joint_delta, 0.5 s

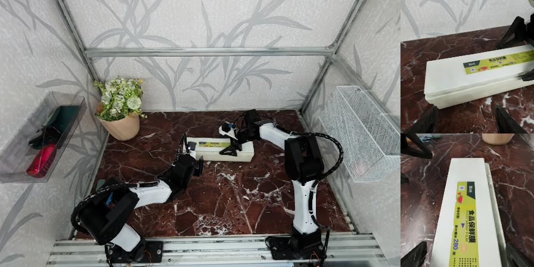R joints 15 125 93 -33 -54 -59, 432 -49 92, 3 84 -55, 100 -5 -2, 94. L joints -40 87 34 28 -22 -10, 350 83 117, 87 -27 -41, -29 -96 0, 65. Camera -142 66 880, 63 -1 -77, -2 -100 0

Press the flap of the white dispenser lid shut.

R500499500505496494501 L500500500500500500499
